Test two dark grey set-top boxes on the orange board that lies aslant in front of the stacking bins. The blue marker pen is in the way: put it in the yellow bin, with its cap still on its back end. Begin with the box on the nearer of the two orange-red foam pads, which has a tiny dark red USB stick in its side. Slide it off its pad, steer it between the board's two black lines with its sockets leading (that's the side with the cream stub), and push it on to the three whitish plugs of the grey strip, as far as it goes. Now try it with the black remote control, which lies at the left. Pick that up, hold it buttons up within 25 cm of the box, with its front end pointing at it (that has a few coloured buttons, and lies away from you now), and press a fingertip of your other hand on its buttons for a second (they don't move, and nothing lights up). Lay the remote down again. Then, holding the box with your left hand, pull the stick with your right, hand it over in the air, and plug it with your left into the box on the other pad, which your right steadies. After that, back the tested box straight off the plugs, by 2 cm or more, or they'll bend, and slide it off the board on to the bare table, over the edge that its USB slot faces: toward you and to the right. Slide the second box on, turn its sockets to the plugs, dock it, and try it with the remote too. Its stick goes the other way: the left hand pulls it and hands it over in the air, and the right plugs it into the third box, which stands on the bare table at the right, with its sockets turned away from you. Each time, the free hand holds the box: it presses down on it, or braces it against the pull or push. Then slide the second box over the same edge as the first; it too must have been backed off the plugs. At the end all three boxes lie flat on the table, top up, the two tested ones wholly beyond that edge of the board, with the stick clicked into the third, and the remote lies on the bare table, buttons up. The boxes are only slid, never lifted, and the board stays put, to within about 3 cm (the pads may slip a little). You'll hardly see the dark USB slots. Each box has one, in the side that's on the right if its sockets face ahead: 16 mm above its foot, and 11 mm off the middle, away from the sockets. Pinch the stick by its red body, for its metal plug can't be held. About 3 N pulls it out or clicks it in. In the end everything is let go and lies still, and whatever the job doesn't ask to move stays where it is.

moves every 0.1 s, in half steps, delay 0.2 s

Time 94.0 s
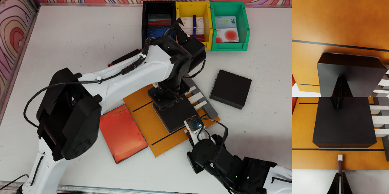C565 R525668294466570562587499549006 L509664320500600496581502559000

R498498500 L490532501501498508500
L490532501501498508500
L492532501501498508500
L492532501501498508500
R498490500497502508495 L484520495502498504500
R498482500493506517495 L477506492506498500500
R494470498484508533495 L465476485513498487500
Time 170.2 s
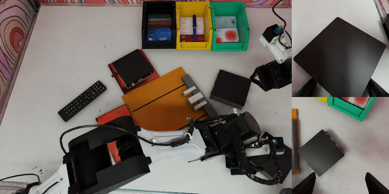C565 R577645336479588543591501542082 L571671282573568492492497400079

L431432543500478498500
L415412571492466501500
L415392597488456499500
L418382610486450497500
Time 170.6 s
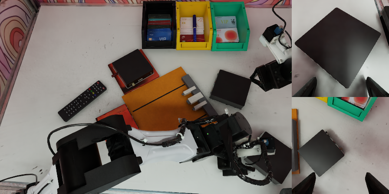C565 R577645336479588543591501542082 L560670284570571493497493400079

L418384608486448495500
L413408603480442500500
L405432601476438502500
L399454602472432506494
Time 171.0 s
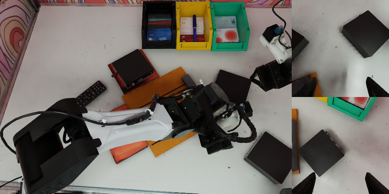C565 R577645336479588543591501542082 L546658300568573503521484404079

L394464606471428508494
L392466606471426508492
L392464608473424510500
L394456610477424510494
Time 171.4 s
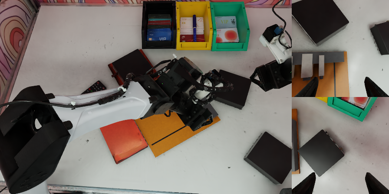C565 R577645336479588543591501542082 L529658315560580509552470420072

L398448614479424510500
L398448616479426510495
L392460614477426512500
L388480609473426516494
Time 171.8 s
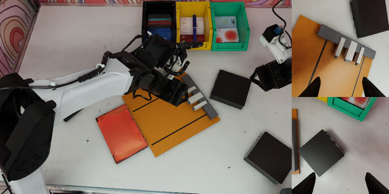C565 R577645336479588543591501542082 L512655330549586514578463449066

L383498599467426521495
L383502593464426523494
L381498591464426523500
L383490601469428520495
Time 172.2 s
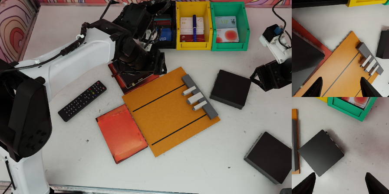C565 R577645336479588543591501542082 L496653347538591514592463486058

L384488607473428520500
L391492592485434515495
L397498572493440511500
L419514538493454511500
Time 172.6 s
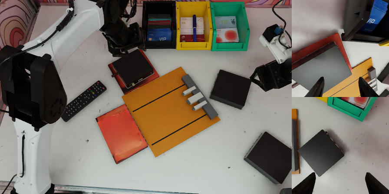C565 R577645336479588543591501542082 L481652367529595514592468522053

L445520538499464508500
L468514532503478508500
L482506523505484508500
L486492523509490507500
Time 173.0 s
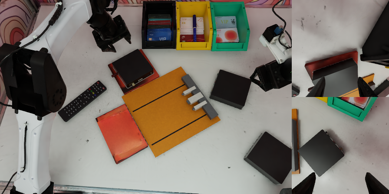C565 R577645336479588543591501542082 L472657370525596511587472540051

L486484523511490507500
L486484523511492507500
L486484521511492507500
L487486519510494505500
